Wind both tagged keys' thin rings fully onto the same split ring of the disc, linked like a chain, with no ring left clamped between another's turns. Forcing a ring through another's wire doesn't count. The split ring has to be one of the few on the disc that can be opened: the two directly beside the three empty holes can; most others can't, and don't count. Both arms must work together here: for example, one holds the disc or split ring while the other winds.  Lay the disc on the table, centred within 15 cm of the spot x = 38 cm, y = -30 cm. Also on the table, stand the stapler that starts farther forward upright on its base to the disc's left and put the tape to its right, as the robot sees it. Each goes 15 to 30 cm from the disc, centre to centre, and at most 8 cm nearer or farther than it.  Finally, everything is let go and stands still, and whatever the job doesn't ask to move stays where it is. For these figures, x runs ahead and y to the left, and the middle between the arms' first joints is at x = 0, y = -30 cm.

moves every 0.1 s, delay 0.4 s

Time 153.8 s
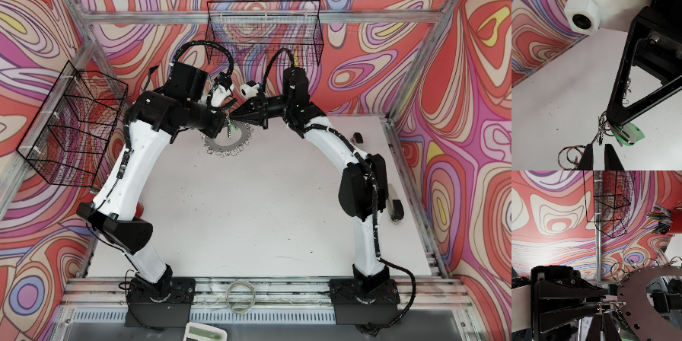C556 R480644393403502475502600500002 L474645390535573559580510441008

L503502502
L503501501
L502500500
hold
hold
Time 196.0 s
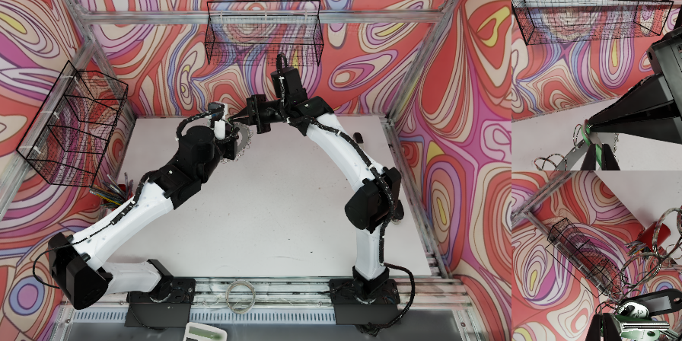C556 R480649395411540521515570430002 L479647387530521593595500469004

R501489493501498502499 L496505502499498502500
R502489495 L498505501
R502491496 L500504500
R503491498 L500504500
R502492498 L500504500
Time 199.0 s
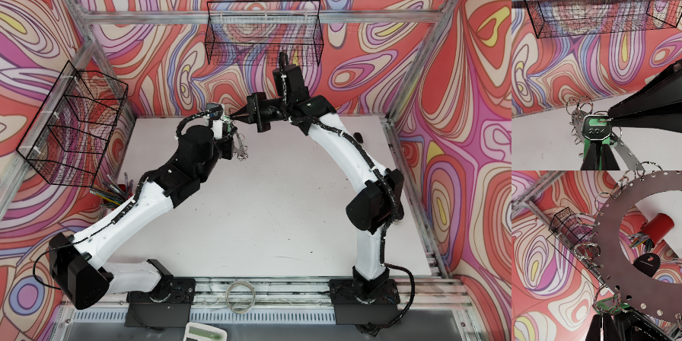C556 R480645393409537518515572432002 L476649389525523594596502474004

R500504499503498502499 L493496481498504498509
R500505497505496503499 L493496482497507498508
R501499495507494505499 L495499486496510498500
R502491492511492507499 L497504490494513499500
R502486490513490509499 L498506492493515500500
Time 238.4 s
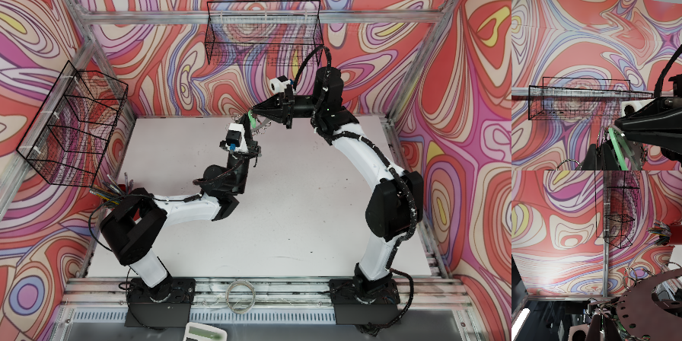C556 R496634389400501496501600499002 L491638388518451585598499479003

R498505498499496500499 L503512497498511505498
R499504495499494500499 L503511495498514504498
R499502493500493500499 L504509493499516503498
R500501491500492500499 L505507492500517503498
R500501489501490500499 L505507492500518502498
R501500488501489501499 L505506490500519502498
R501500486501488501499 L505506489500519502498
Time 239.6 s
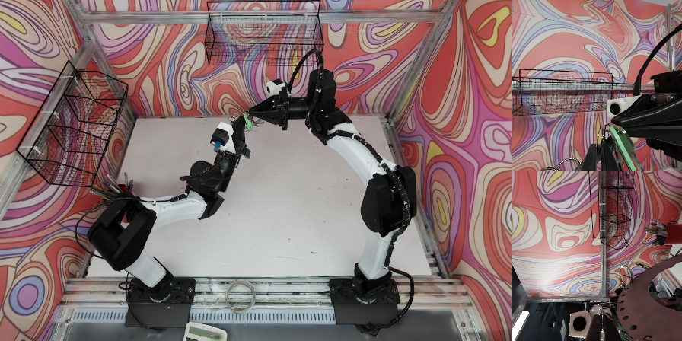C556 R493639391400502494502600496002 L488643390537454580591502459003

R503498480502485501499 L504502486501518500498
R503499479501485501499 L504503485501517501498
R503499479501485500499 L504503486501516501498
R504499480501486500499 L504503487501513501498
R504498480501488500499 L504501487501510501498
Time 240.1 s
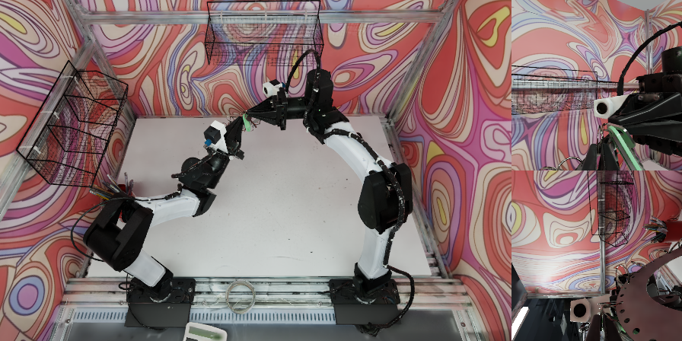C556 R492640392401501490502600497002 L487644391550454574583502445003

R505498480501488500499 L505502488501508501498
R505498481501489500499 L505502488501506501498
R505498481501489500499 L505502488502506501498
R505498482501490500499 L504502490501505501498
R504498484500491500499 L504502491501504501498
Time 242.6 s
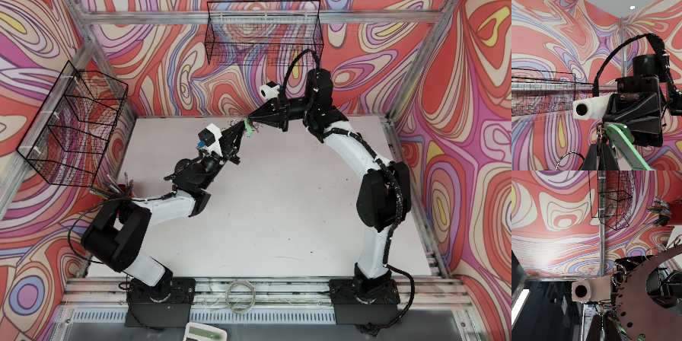C556 R493640388402501478501600498002 L488644386561453563573503431003

L491493505503495499500
R498509503496500498499 L483480506507492495500
R497514505494500498499 L484476504509492494500
R497514505494500498499 L484476504509493494500
R497513505494500498499 L487477502508494495500
R498513505495500498499 L491480500507496496500
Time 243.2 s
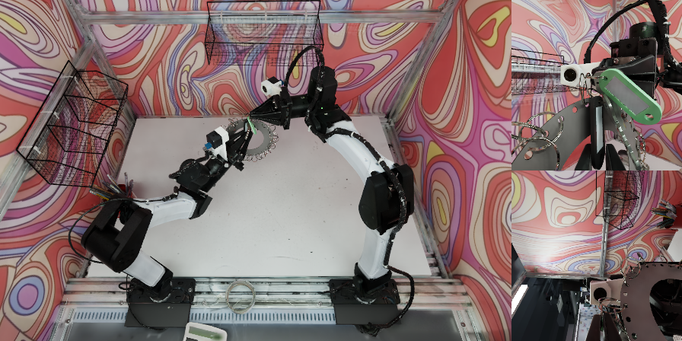C556 R494636386402500478499600503002 L493651385568462563568501427010

R498513505496500498499 L496484498506498497500
R498513505496500498499 L497486497505499498500
R498512505496500498499 L498488497504500498500
R498511504497500498499 L499492497503500499500
R499508503 L500492496503501499500
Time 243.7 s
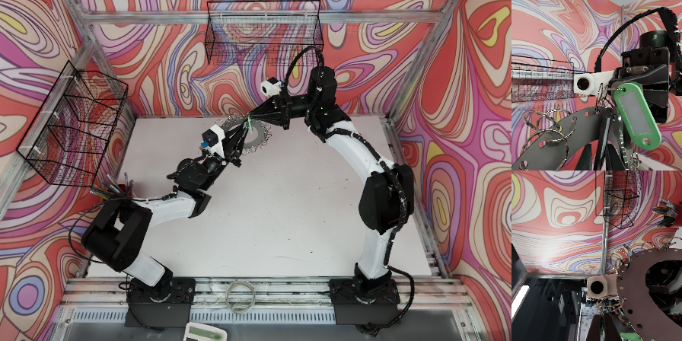C556 R494636386402500478500600502002 L490648387563458565572501431010

R499506502 L501492496503501499500
R499503502 L502493496503502499500
R500497499 L503502498
R501493498 L503506499498502502500
R501491497504500502499 L503510501496501502500
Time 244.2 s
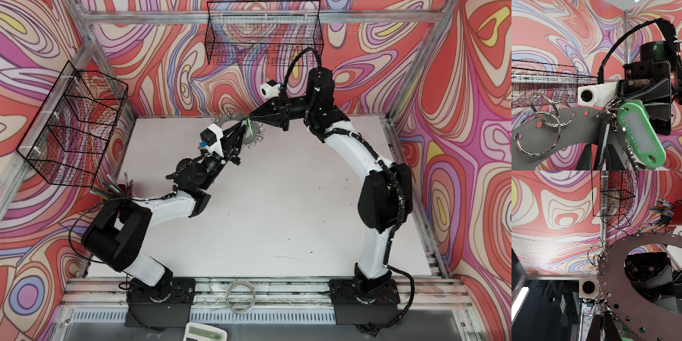C556 R494639387402501478501600499002 L488646388561455565574502433010

R501491497504500502499 L503511502496501502500
R501491497504500502499 L502511502496500502500
R501492497503500502499 L502510502496500502500
R501493497 L502510502496500502500
R501494498 L502509502496500502500
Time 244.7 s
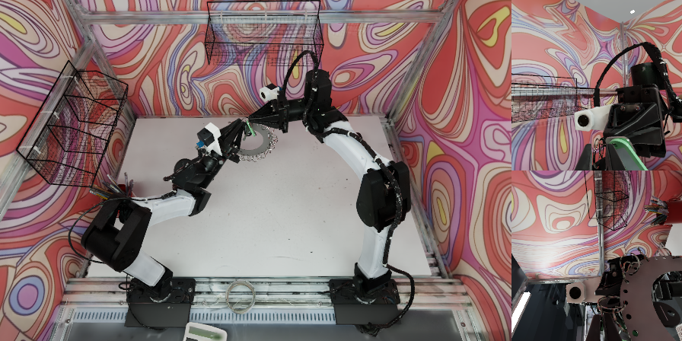C556 R493642388402502478503600495002 L488642386560450563574504432010

R501495497 L501507501
R501496498 L501505500
R501497498 L500503499
R501497498
R501497498
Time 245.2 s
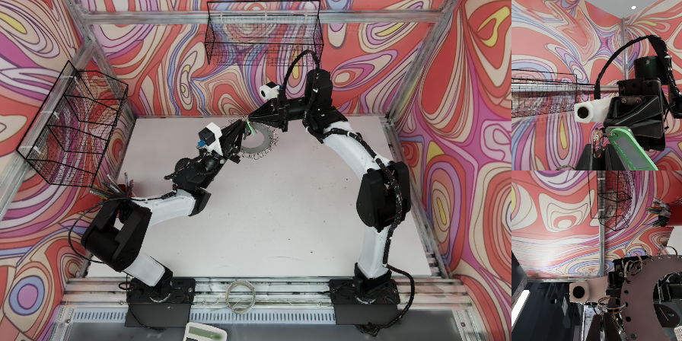C556 R493641388402501478501600498002 L488644387561453564573503432010

R501497498 L500498499
R501498498 L499498500
L499498500
L498498500
L498498500
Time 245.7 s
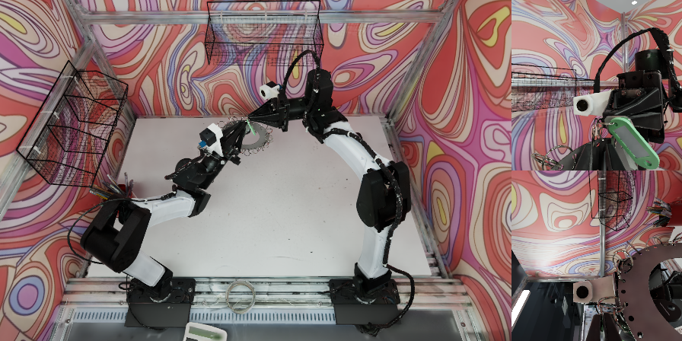C556 R493640388402501478501600498002 L489646387562455565573503432010

L498498501
L498498500
L498498500
L499498500
L497498498498500502500
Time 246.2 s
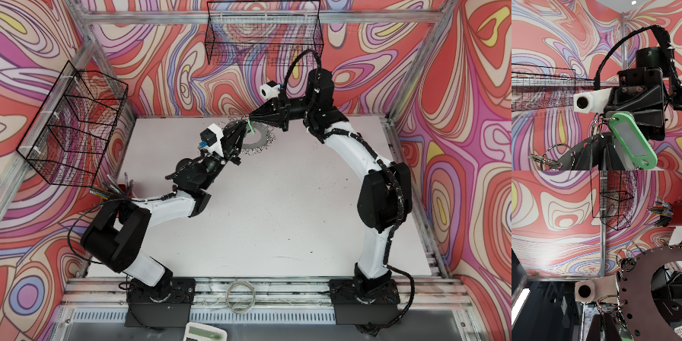C556 R494640387402500478501600499002 L489646387562455564573503432010

L496499496495500505500
L496499495491500508500
L497503498488500511500
L500511502484499514500
R500502501 L502515505482500516500
R500503501 L503512506481500517500
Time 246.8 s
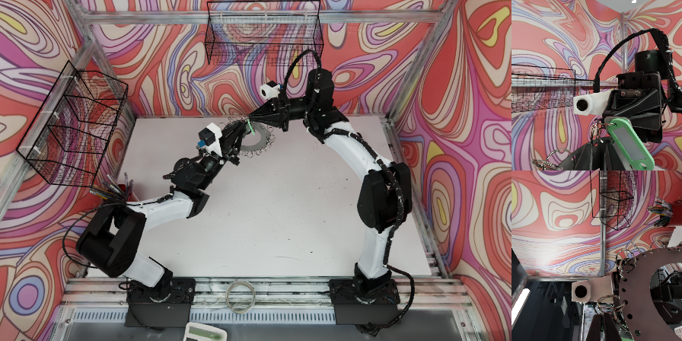C556 R494640387402500478501600498002 L488643385562456565573502432010

R500504501 L502509505481500517500
R500504501 L501509504481501518500
R500503501 L501512503481502519500
R500503501 L501514503480503520500
R500503500 L501514502480505521500
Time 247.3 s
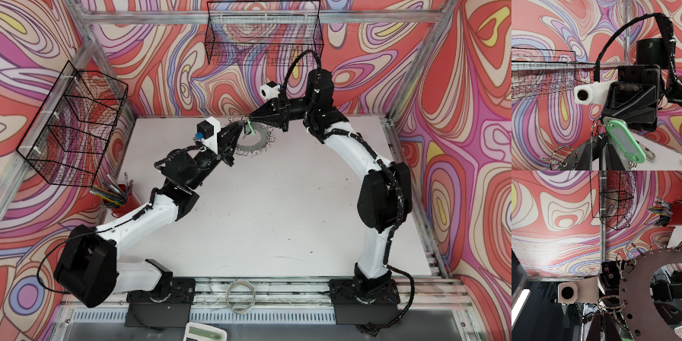C556 R494640387402501478501600498002 L486642383566476571573502432010

R500504500 L501513500480506521500
R500504500 L501514500480507521500
R500502500 L503520501479508522500
R500502500 L503525501478508522500
R500502500 L502524500479508522500
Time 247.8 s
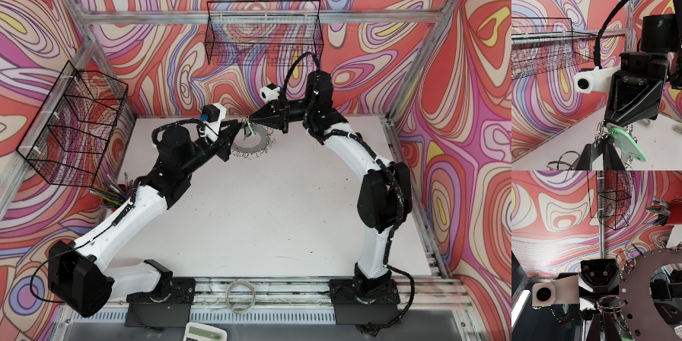C556 R494642387402501478502600497002 L486641384569503572572503431010

R500502500 L501522498480508522500
R500502500 L500519498481508521500
R500502500 L500519497482508521500
R500502500 L499520496483508520500
R500502500 L499520496483508520500
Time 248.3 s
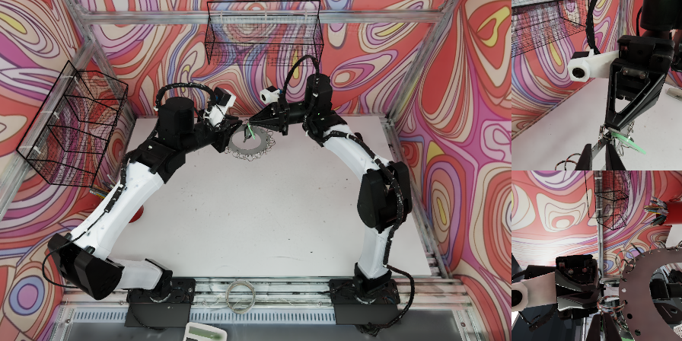C556 R494644387402501478502600496002 L486641385569533564567506426010

R500501500 L499520495484507519500
R500501500 L499518495485506519500
L498520494485504518500
R500500500 L499519494486504518500
L498519493488503513500
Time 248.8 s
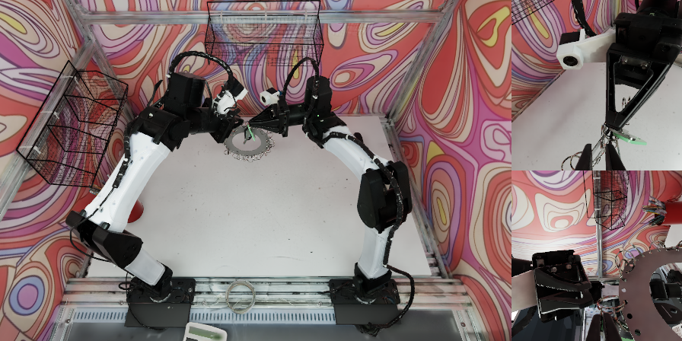C556 R494645387402501478502600496002 L487641387563557553559508420010

L497519492490502510500
L496518492492501507500
L499512496495501504500
L501509499497501503500
L502508500497501502500
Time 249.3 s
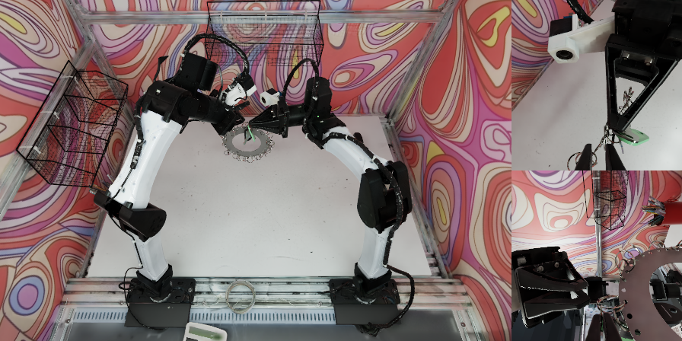C556 R494646387402501478502600497002 L487642387554572544555509417010

L503507501
L502505501
L501502500
hold
hold
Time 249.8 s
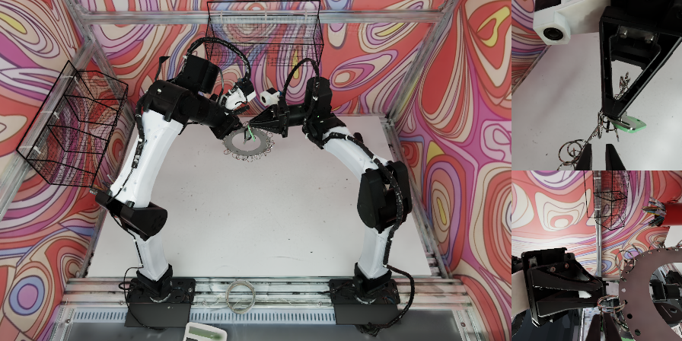C556 R494646387402501478501600498002 L486645386551576540554508416010

hold
hold
hold
L501500501
L502501501
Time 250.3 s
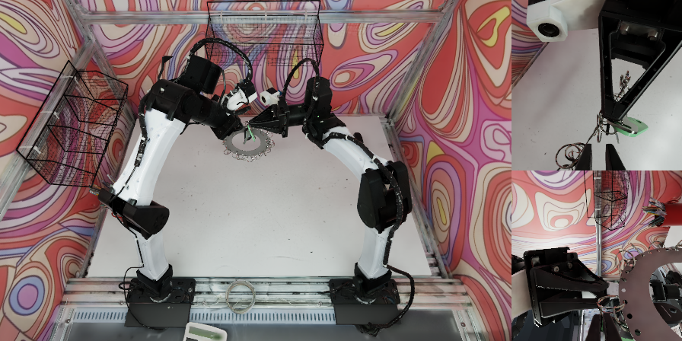C556 R494646387402501478501600498002 L486646386551577539554507416010

L503503502
L503504503
L503505504
L503506504
L504505504
L504504504
L502501504
L501501504
L500502503
L500502503
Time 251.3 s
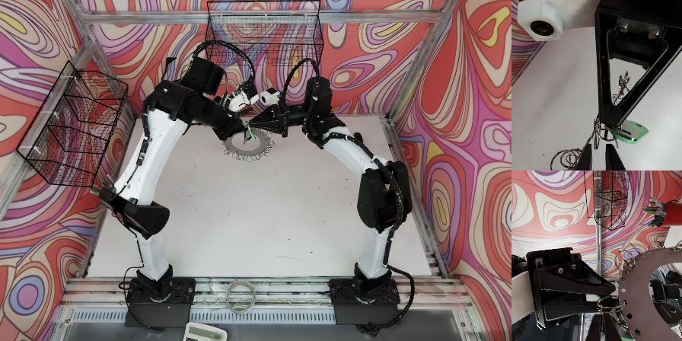C556 R494646387402501478501600498002 L487648386550578538553507415010

L500502503
L500499502
L499497501
L499497500
L499496500
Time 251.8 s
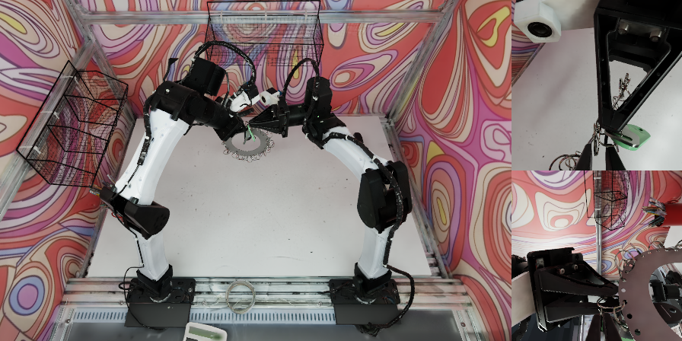C556 R494646387402501478501600498002 L488649387551578538553507415010

L499496499
L499496499
L499496499
L499496499
L499498499
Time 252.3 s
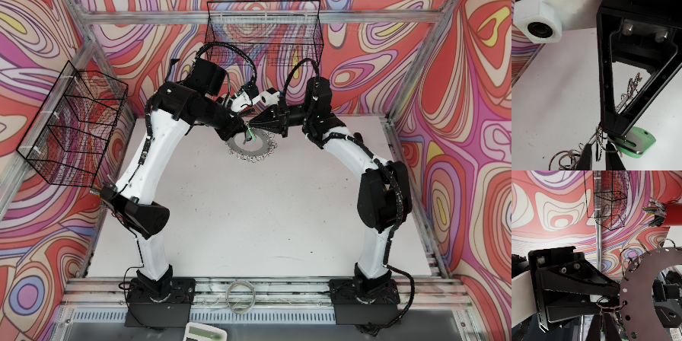C556 R494646387402501478501600498002 L488649387550578538553507415010

hold
hold
hold
hold
hold
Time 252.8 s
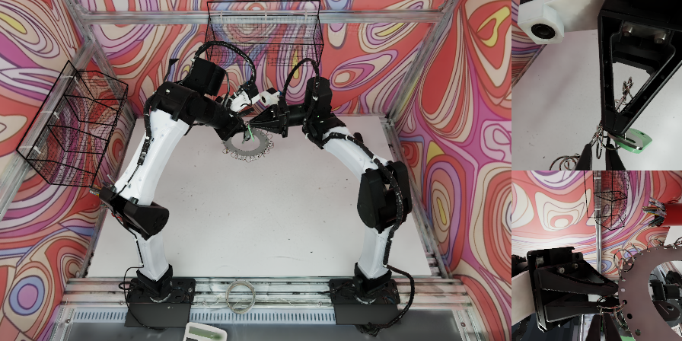C556 R494646387402501478501600498002 L488649387551577539554507416010

hold
L499501499
L498501499
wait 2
L500501500500501500490
L500501500500501500490
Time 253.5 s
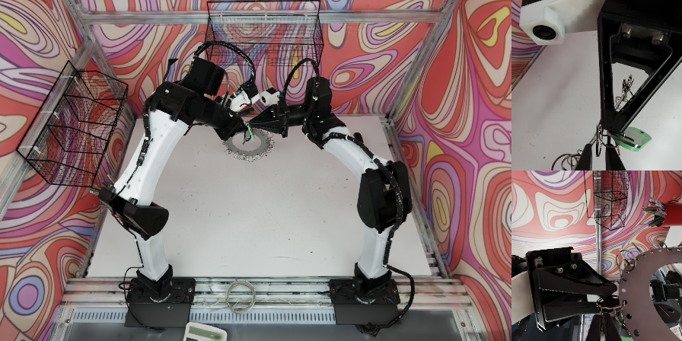C556 R494646387402501478501600498002 L488648387551577539554507416010

hold
hold
hold
hold
hold
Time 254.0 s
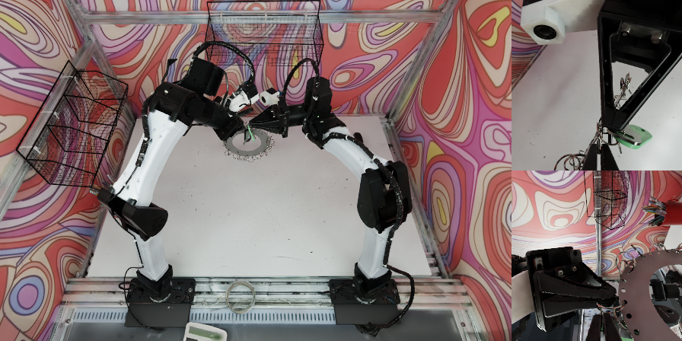C556 R494646387402501478501600498002 L488648387551577539554508416002

hold
hold
L501501500501500497499
R500499500 L501501500503501493499
R500497500 L501500500506501490499
R500496501 L501498501507501488499
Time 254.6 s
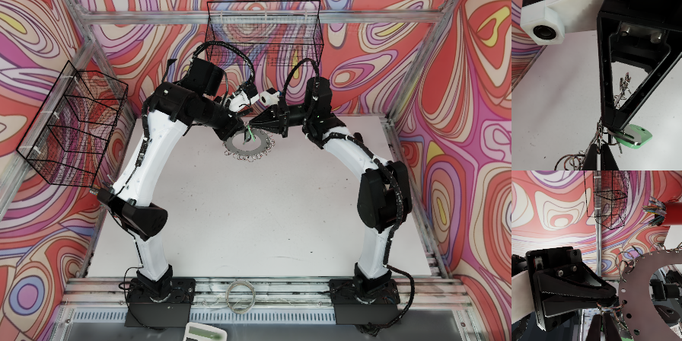C556 R494646387402501478501600498002 L488648387551577539553508416002

R501494502 L503497503507501487499
R502492503 L504496504507501486499
R502491503 L504494505508501485499
R502489503 L504492505509501484499
R502486503 L505490505510501483499
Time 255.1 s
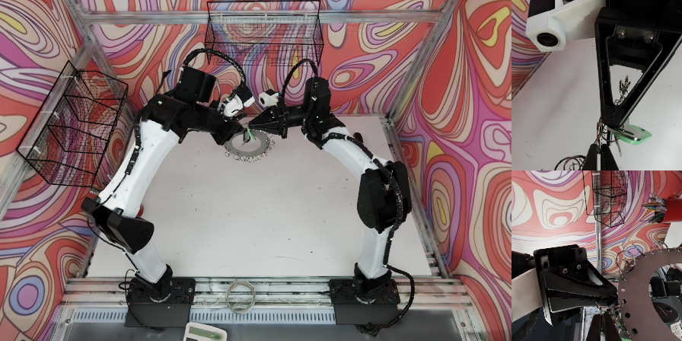C556 R493646386403501477502600497002 L487649386559569543552508415002

R502484504503502501499 L505488506510500482499
R502483504503502501499 L505487506511500481499
R502483504503502501499 L505486506511501481499
R502483504502502501499 L505487506511501480499
R502483504503502501499 L505487506510502480499
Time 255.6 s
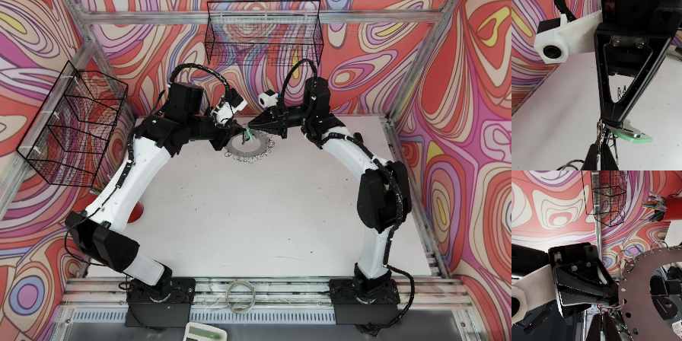C556 R493646386403501476502600496002 L487649386570553547552507415002

R502482503503501501499 L506486506511502480499
R502482503503501501499 L505485505511502480499
R502482503503501501499 L506486505511502479499
R502483503503501501499 L506487505511502479499
R502483503 L506487505510502480499
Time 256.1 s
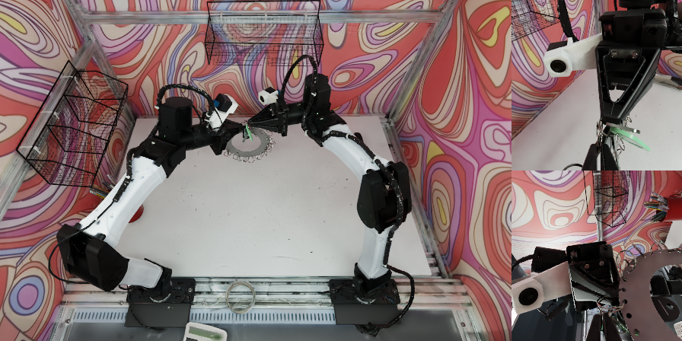C556 R493644386403501477502600495002 L487647386580530552553507415002

R502483503 L505487504510502480498
R502484503 L504488504510502480498
R502485503 L505489504510502480498
R502486503 L505490505510502480498
R501486503 L504490505510502481498
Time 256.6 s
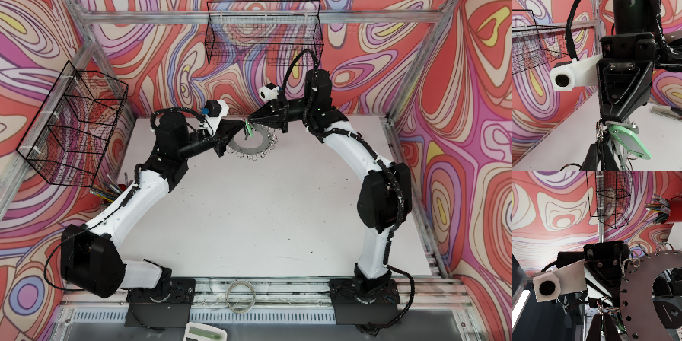C556 R493640387403502478503600496002 L488645387585503553553507415002

R501486502 L503490505510502481498
R501486501 L503490504509501481498
R501487501 L503492503508501482498
R501488500 L503493502507501482498
R501489500 L503494502507501483498
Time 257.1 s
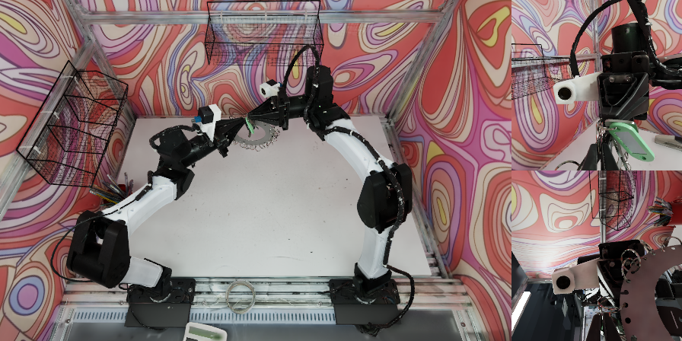C556 R493638387402502479502600497002 L489642388584479550552507415002

R500491500 L503496502506501484498
R500494500 L503499502502501488498
R500496501 L503501502500500492499
R500497501 L503503503498500495499
R500497502 L502503504498500496499
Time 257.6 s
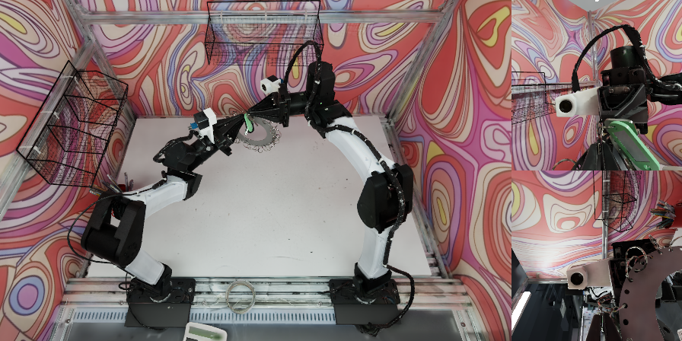C556 R494635388402502480502600499002 L489639388579458544552509415002

R499500504 L502506506497500497499
R500502505 L503508507496500498499
R500503505 L503509507495500499499
R500501503 L504507506496500500499
L503505504497500500499
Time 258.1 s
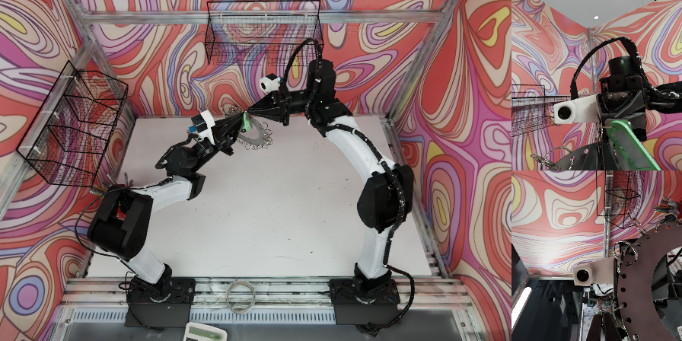C556 R493633386403501478501600500002 L489637387576450541552509415002

L503505503
L502504502
R500498499 L502504502
R500498499 L502504502
R500498499 L502504502
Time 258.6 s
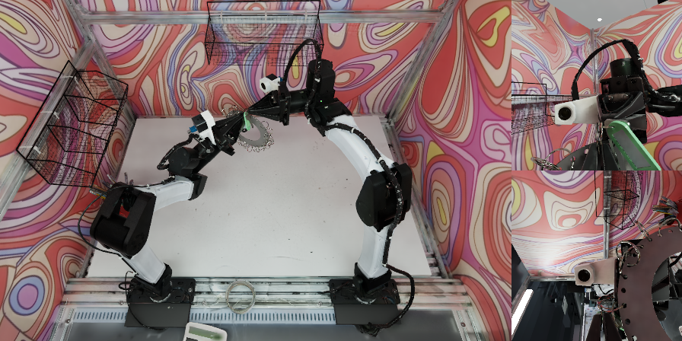C556 R494634388402501478502600498002 L490638388575449543552505415002

R500498498 L502503502
R500498499 L502503502
R500498499 L501503502
R500498499 L501503502
R500498499 L501503502
R500498499 L501503501
R499498499 L501503501
R499498499 L501503501
R500498499 L501503501
R500498499 L501502501
R500498499 L501503501
R501498498499502500499 L502503501498499501499
R502498498498504499499 L503503500
R503498497496506497499 L504502499499497501499
R505498495495507496499 L505501498500497501499
R506496493494508495499 L506500495501496501499
R506494490494509495499 L505498493503495501499
R506493489493510495499 L505497492503495502499
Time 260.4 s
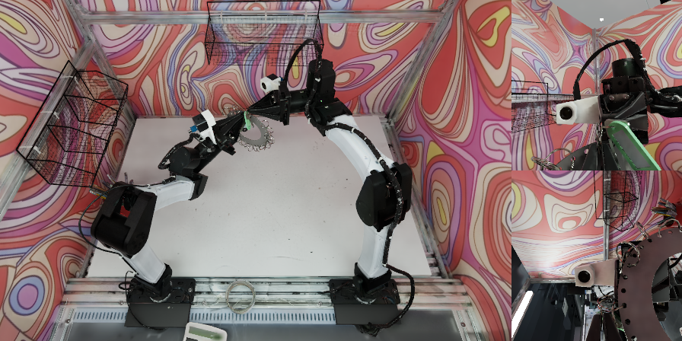C556 R494634389402502480502600497002 L490639389574449544553504416002

R506494488492510496499 L505498491504494502499
R506495489491510496499 L505499491503494502499
R506497490490511496499 L505501493503493502499
R506498492488511496499 L505501494503493503499
R507498492487511496499 L505502493503493503499
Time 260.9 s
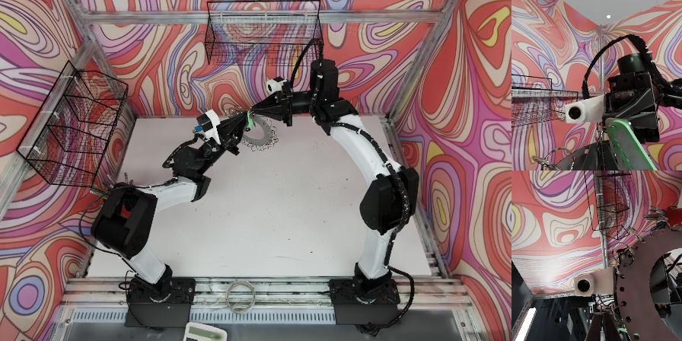C556 R496635389401506489507599489002 L492639390572450549557501418002

R506499492486510496499 L504502494503492503499
R507500493486511496499 L504503494503492503499
R507500494485511495499 L504503494503491504499
R507500494485511495499 L504503494504491504499
R507500494485510495499 L504502495504491504499
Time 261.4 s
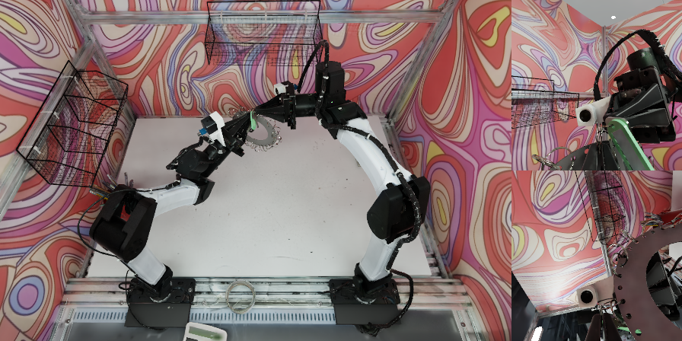C556 R498634388401510500510597478002 L494638388569450552560500420002

R506498494486509495499 L504500493504492504499
R506495492487507495499 L503497492505493503499
R506494491487506495499 L503496491506493503499
R505494491488505495499 L503495490506493503499
R505494491489505495499 L502495491505493503499
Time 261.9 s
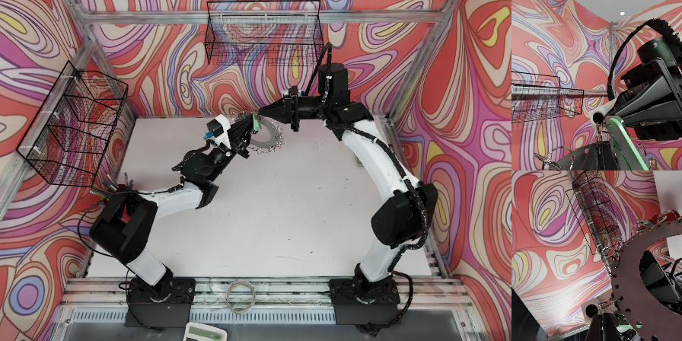C556 R500635388402518510513592463002 L496640388565451558566499425002

R504495493490504496499 L501496492505494503499
R503497495491503496499 L500498494504493503499
R501499497493502498499 L498501497504494504499
R500500499495501499499 L497502499504494504499
R499500500496500501499 L496502499504494504499
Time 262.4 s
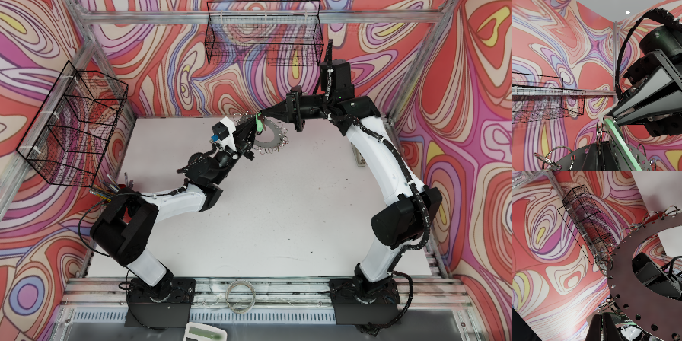C556 R503634386405527515517585450002 L499639386563451560569500428002

R498500500496500501499 L496501500504494504499
R498500500497500501499 L495502500504494504499
R498500500497500501499 L496502500503495504499
R498499500497500501499 L496501500503496503499
L497500500502497502499
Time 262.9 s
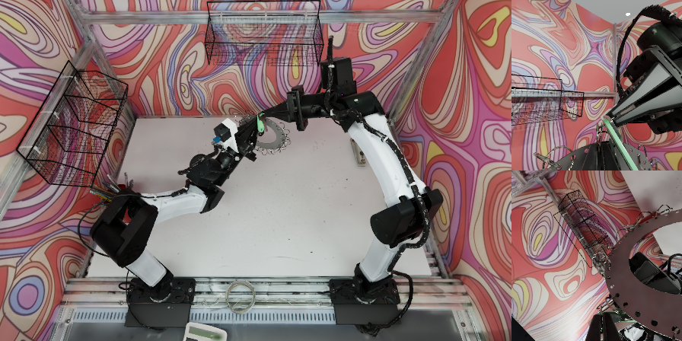C556 R504634385407532516519582446002 L500639385562450561570500429002

R500497500 L498499500
R500497499
R500497499
R501497499
R501497499
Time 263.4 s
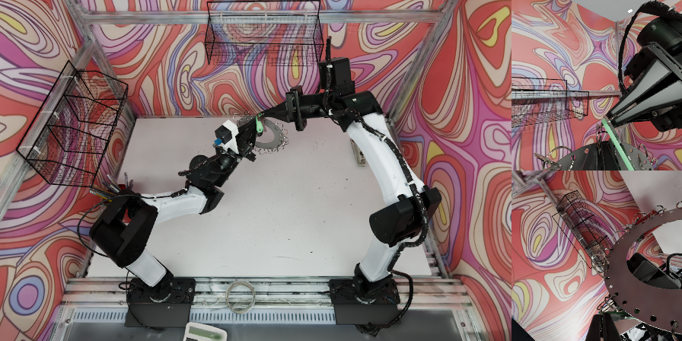C556 R503634386407532516519581445002 L499640386561451562573504432002

R501498499498499502499
R501498499496499502499
R501498500492498503499
R500499500489498503499
R500499498486497504499
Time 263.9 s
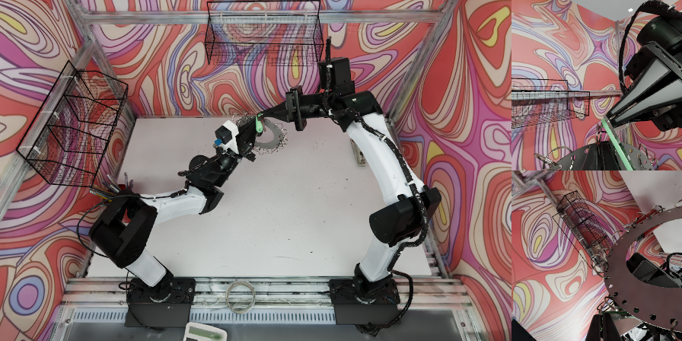C556 R503634386407532516518581444002 L499640386561451562574505433002

R501500497484497505499 L501500498
R502500497483496505499 L502500497
R502501497482495506499 L502499497
R501500497481495506499 L502499498
R501501496482494506499 L502499497
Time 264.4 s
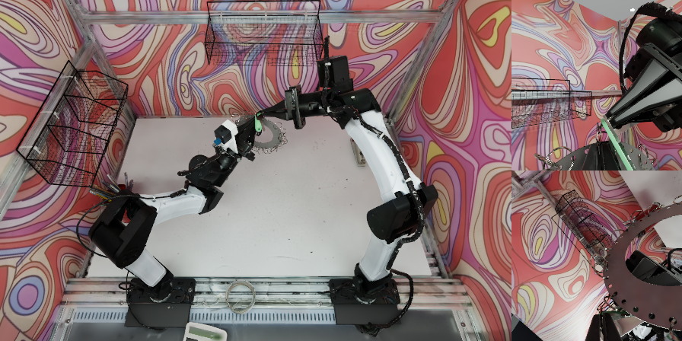C556 R502634386406532513517577438002 L498639386560451563574505433002

R501501496483494506499 L502498497
R501501496484493506499 L502498497
R502502499487493505499 L502498497
R501515502486494502499 L497484497504500495499
R501528506483495499499 L491474497507498492499
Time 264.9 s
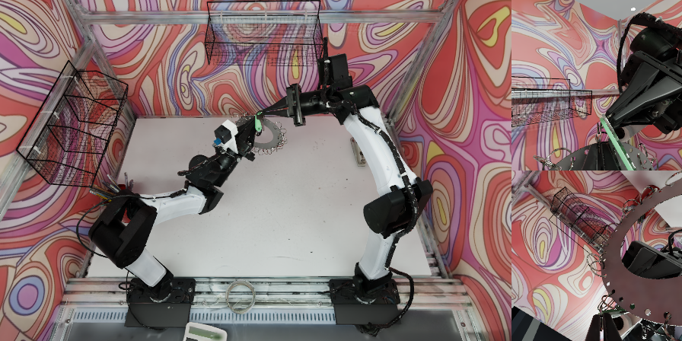C556 R503634386404529505515563424002 L498640386560451564575504433002

R501533507482496498499 L490472497507498492499
R501531506486498497499 L490473497507498492499
R502529504488499496499 L491476498506498493499
R502527504491499496499 L492480498504498494499
R502528505492500495499 L495488499502499496499
